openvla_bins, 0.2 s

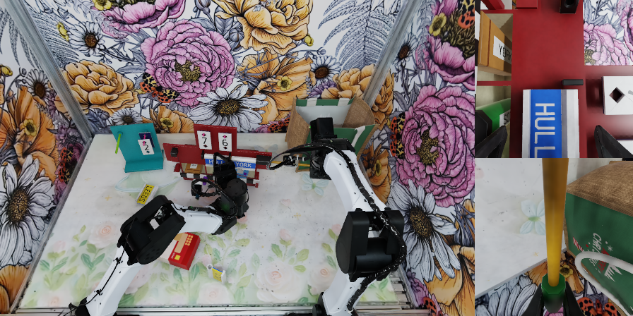R 274 28 905, 26 18 95, 10 -98 16, 18. L -67 21 941, -39 -71 59, 1 -64 -77, 88. Camera 885, 1 -65 -76

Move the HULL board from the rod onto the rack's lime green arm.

128 128 128 128 128 128 10 126 128 128 128 127 127 240
